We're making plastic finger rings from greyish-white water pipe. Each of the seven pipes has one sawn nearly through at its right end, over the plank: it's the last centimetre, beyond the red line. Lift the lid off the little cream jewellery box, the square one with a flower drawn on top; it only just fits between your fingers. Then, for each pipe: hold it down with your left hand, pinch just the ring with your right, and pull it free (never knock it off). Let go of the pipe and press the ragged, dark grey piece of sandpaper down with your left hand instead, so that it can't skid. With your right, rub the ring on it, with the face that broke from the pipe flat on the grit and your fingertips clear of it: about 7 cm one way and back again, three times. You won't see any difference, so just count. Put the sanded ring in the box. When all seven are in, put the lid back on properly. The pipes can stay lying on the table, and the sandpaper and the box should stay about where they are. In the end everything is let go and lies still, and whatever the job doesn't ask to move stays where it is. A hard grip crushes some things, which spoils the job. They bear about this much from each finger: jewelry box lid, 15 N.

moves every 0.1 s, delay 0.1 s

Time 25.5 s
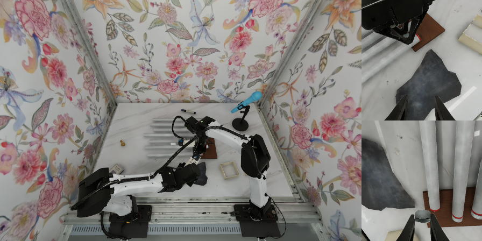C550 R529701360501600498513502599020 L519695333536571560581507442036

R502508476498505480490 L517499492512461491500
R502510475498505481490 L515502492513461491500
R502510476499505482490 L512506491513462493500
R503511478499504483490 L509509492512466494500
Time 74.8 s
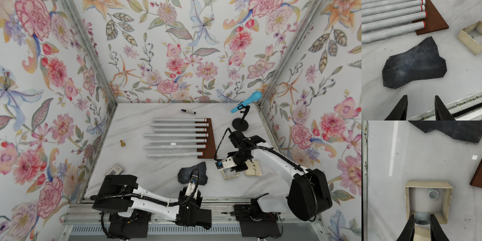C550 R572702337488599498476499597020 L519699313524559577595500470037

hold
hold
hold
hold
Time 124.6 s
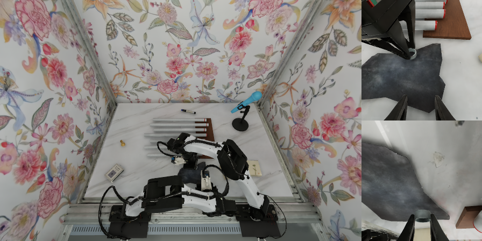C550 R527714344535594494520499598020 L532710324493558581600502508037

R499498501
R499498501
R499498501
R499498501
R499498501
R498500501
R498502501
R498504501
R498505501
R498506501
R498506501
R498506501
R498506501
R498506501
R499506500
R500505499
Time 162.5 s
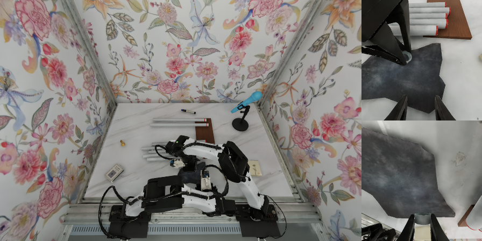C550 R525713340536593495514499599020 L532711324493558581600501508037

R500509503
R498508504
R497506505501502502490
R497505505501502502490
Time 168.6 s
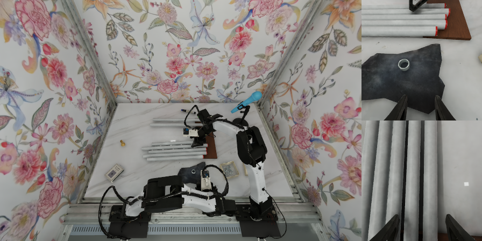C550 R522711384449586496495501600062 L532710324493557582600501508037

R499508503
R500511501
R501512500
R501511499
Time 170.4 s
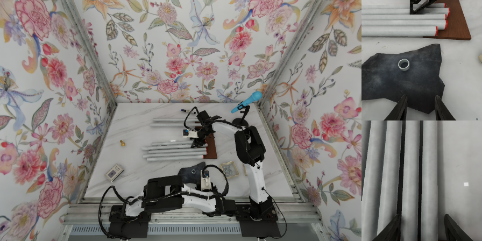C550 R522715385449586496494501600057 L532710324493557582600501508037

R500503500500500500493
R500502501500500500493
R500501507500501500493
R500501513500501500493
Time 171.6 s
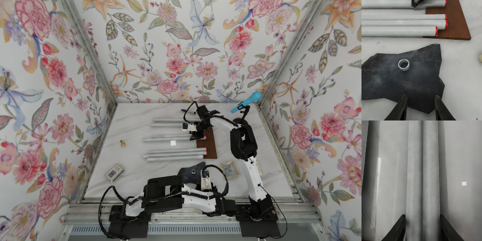C550 R521716398448586498498501600043 L532710324493557582600501508037

R506497516500503499500
R506497512
R505496512
R505497512
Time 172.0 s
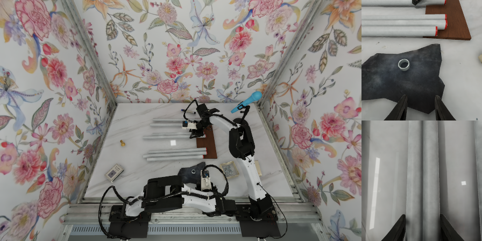C550 R521716401448586499499501600043 L532710324493557582600501508037

R505497514
R506496513500503499500
R506496510
R506496507
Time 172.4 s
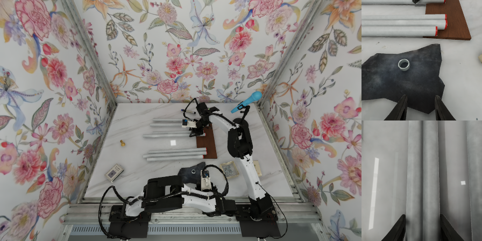C550 R521716404448586499499500600043 L532710324493557582600501508037

R505497505
R505497504
R505497504
R505497504
R505497504
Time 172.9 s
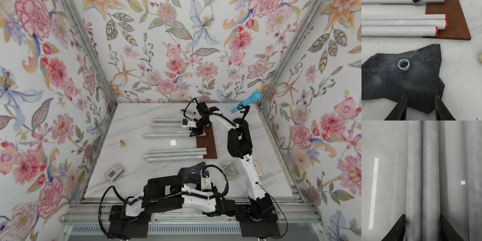C550 R521716405449586499500501600043 L532710324493557582600501508037

R504497503
R502498502
hold
hold
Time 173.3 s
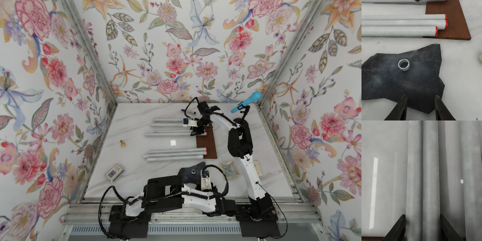C550 R523715406449586500501501600043 L532710324493557582600501508037

hold
hold
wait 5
R499500500500500500526
R498500500500500500526
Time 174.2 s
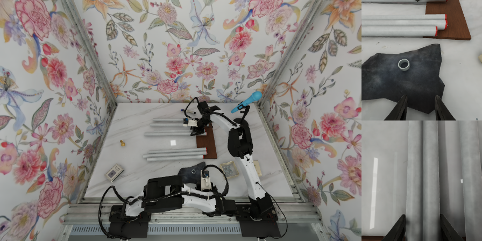C550 R523715406449586500502501600043 L532710324493557582600501508037

R499500500500500500515
R499502499
R500503498
R500502498
R503494500
R505486502
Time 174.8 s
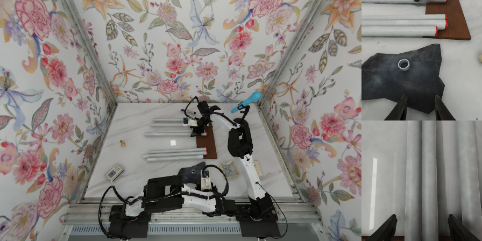C550 R522714406449586501502500600069 L532710324493557582600501508037

R511474501
R517466500
R523463497
R525459496
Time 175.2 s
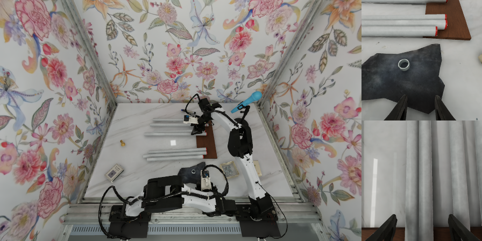C550 R524709407449586501503501600069 L532710324493557582600501508037

R520458494
R516460491
R509469482500496501500
R505475475500496501500
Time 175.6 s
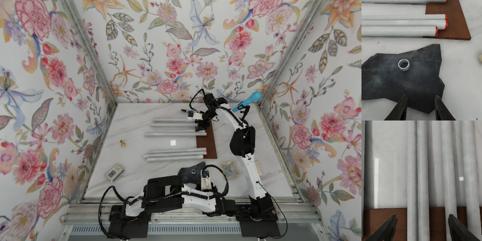C550 R530701408450587501504501600069 L532710324493557582600501508037

R500479463501496502521
R494477460504495503521
R492474474507496504511
R484477477509496505500
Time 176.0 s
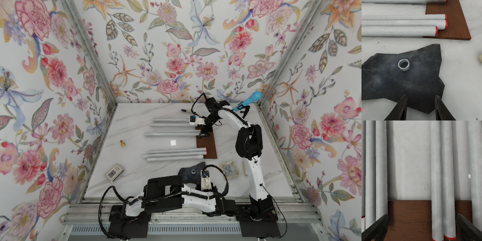C550 R533701395453588494502508600089 L532710324493557582600501508037

R483485474508497505500
R486491468505497503500
R484491467506498503500
R482489469507498504500
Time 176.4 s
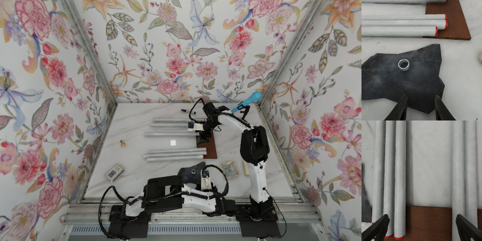C550 R529702385452588493498507600089 L532710324493557582600501508037

R485490470507499504500
R486493474507499504500
R488496479507500504500
R490498482506500503500
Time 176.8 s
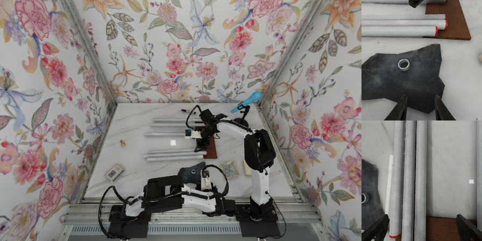C550 R525704374452587493495506600089 L532710324493557582600501508037

R492494490505500503500
R493494495506500503500
R495495497506500503500
R497497495505500503500
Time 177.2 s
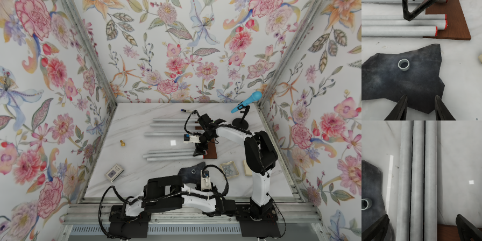C550 R523706370451587493495505600089 L532710324493557582600501508037

R496496495504500503500
R496493497505500503500
R496492498505500503500
R496493498505499503500
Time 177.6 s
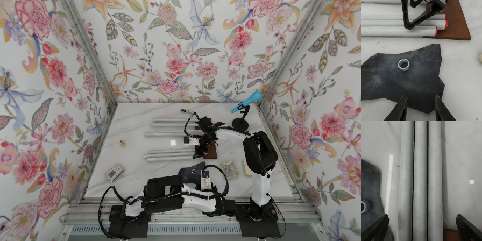C550 R523710368451587494496505600089 L532710324493557582600501508037

R497495499504499503500
R497494499504499503500
R497492499504499502500
R498491498503499502500
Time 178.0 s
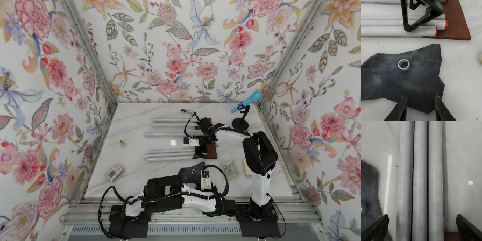C550 R523711368451587495496503600089 L532710324493557582600501508037

R498491498503499502500
R498491498503499502500
R498491498503499502500
R498491498503499502500
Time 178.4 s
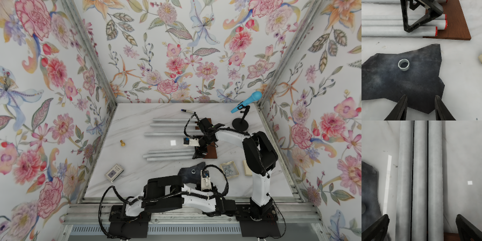C550 R523712368451587495495503600089 L532710324493557582600501508037

R499491499
R499494500
hold
hold
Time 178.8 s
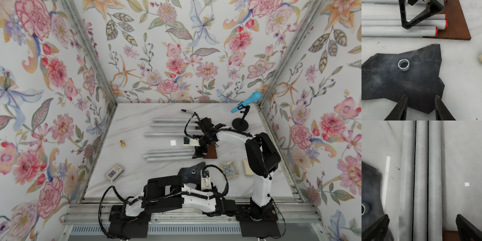C550 R522709368449586498495500600089 L532710324493557582600501508037

R500502499
R500502499
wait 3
R500505499
R500509497
R500513498
R500514499
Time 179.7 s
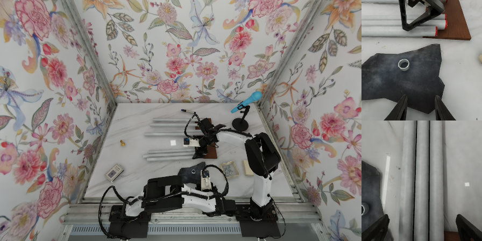C550 R522710367449586497495500600089 L532710324493557582600501508037

R499513502
R499514502
R500515501
R500516500
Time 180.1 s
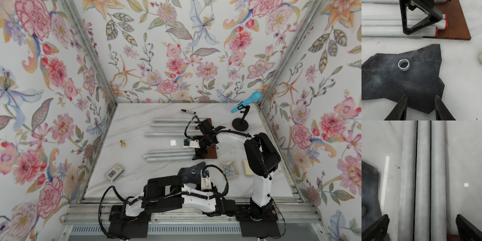C550 R522712367448586498495498600089 L532710324493557582600501508037

R500514500
R500512500
R500510500498501499495
R501509500498501499495
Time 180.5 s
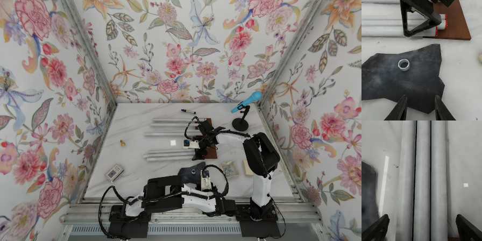C550 R522713367448585499495498600089 L532710324493557582600501508037

R501509499497500498494
R501509499497500498494
R501508499498500499494
R500503500499500499494
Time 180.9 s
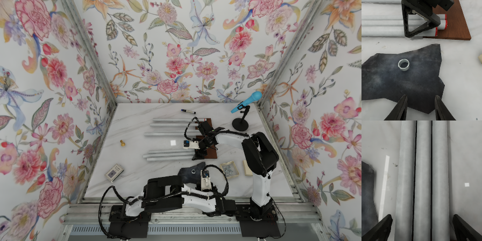C550 R522715367449586498495500600080 L532710324493557582600501508037

R500499501500500500494
R500499501500500500494
R500498501500500500494
R500499501500500500494
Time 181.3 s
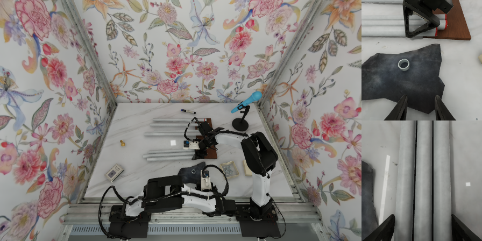C550 R522716366449586497495500600071 L532710324493557582600501508037

R500499501500500500494
R500499501500500500494
hold
hold
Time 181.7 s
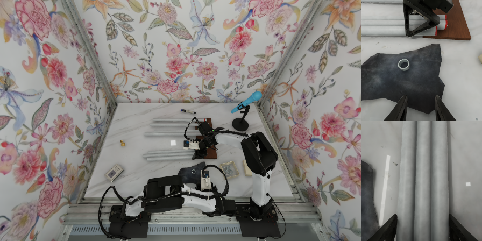C550 R522716366449586497495500600066 L532710324493557582600501508037

hold
R500499501500500500507
hold
R500499504500501500500
R500499507500502500500
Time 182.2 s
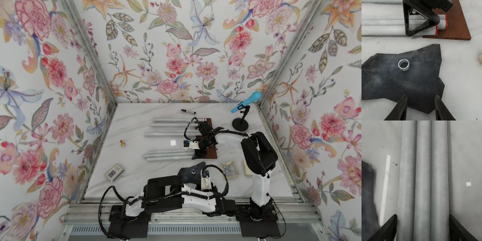C550 R522716366450586497495501600065 L532710324493557582600501508037

R499499510
R499498511501503501500
R500497511501503501500
R501497509501503501500
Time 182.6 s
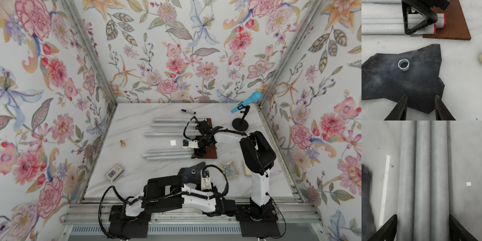C550 R521716368450586496495501600065 L532710324493557582600501508037

R501497512501504501500
R501497514501504501500
R501497512501504501500
R502497509501503501500
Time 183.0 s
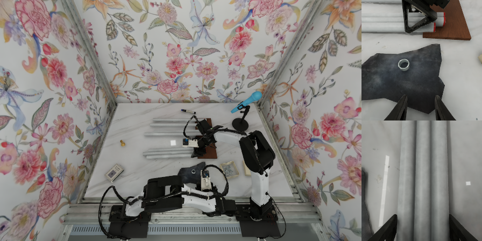C550 R521716370450586497496501600065 L532710324493557582600501508037

R502497506
R501497506
R501497506
R501497506
R501497505
R500497504
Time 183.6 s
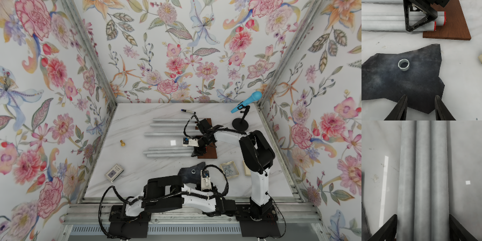C550 R522716371450586498498501600065 L532710324493557582600501508037

R499497503
R498497502
R498497502
R498497502
R498497502
R498498502
R499498501
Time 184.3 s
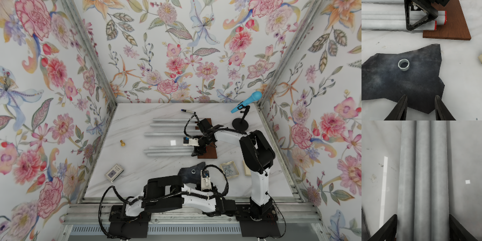C550 R522716372450586499499501600065 L532710324493557582600501508037

R499498500
hold
hold
R500499499500500500521
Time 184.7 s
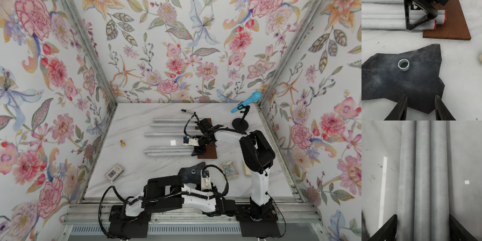C550 R522715372449586499499500600065 L532710324493557582600501508037

R500499499500500500521
R500499499499500500512
R501500497
R501500497
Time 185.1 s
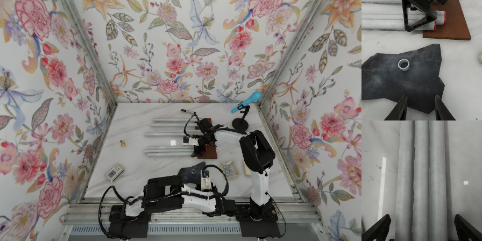C550 R521715373449586500499499600085 L532710324493557582600501508037

R502501496
R508496497498500501500
R513491497498500502500
R524490499499499508500
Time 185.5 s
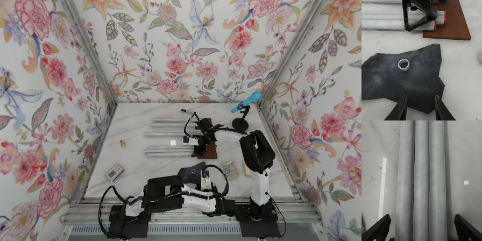C550 R522715373449586500499500600085 L532710324493557582600501508037

R533491498500499512500
R536498495499498514500
R530501495500497514500
R520501495501495514500
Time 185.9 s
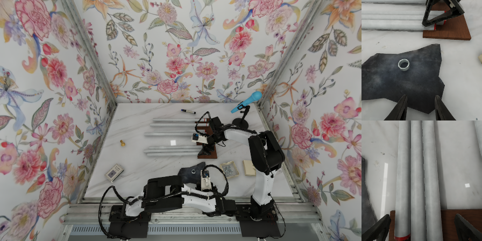C550 R534712374440580500504502600085 L532710324493557582600501508037

R510499494502494511500
R507499494503495510500
R507500494503495508500
R508503494502496506500
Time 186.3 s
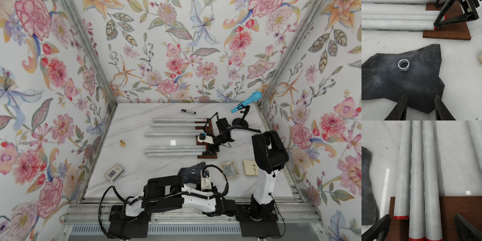C550 R539713374433574500502502600085 L532710324493557582600501508037

R508503495501497505500
R506503495501497504500
R506506493500497504500
R506507492500498503500
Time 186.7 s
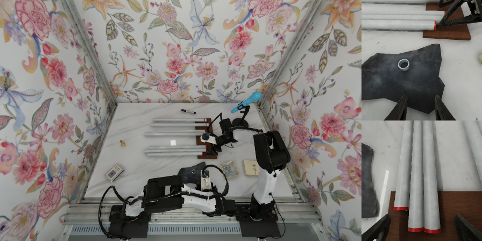C550 R541712375429571500501500600085 L532710324493557582600501508037

R507509492499498503500
R505509492499498502500
R502507493
R500507492
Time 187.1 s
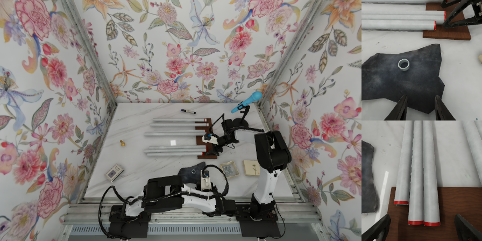C550 R543713375428569501500499600085 L532710324493557582600501508037

R500508492
R500508492
R500508492
R500507493
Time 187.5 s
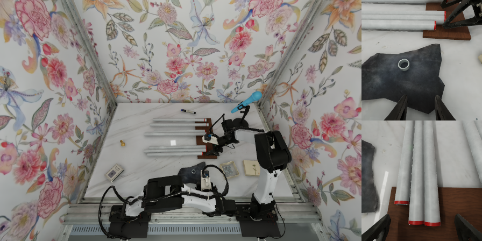C550 R543713374428569500500499600085 L532710324493557582600501508037

R500505495
R500504498
R500503499
R500503499
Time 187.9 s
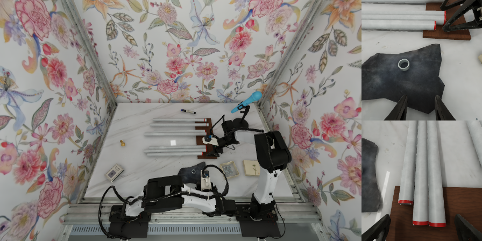C550 R543714373427569499499500600085 L532710324493557582600501508037

R500503499
hold
hold
hold
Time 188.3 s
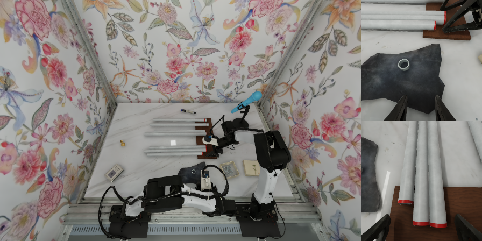C550 R543714373427569499499500600085 L532710324493557582600501508037

hold
R498501503499500500486
R496501507499500500486
R495500509500500500483
R495496511501500500489
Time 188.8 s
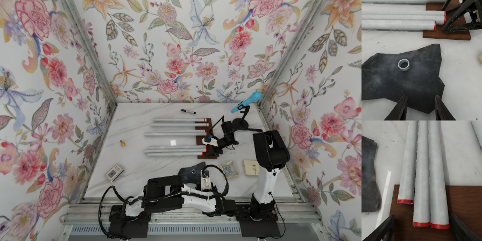C550 R543716373427569498499502600070 L532710324493557582600501508037

R496495509501501500464
R497495507501501500470
R498496505501501500485
R498496505501501500489
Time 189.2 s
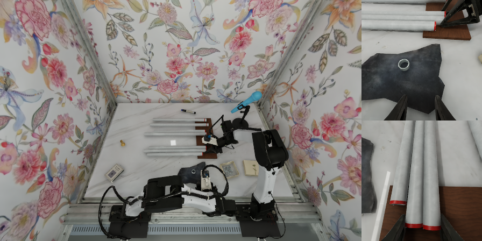C550 R543716374427569498499501600043 L532710324493557582600501508037

R498496505501501500489
R498496505501501500489
R498496505
R498496505
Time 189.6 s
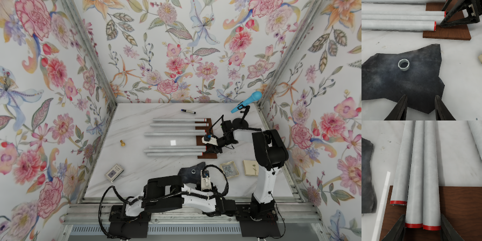C550 R543716374427569498499501600043 L532710324493557582600501508037

R498496508
R498496510
R498498512
R499499511499501500490
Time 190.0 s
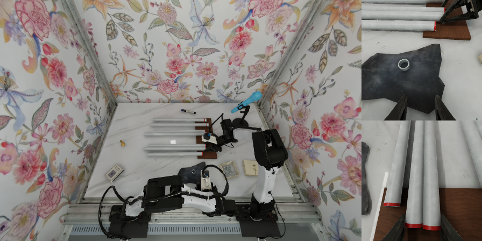C550 R542715377427568500500500600043 L532710324493557582600501508037

R500500506
R501500505
R501500505
R501500507
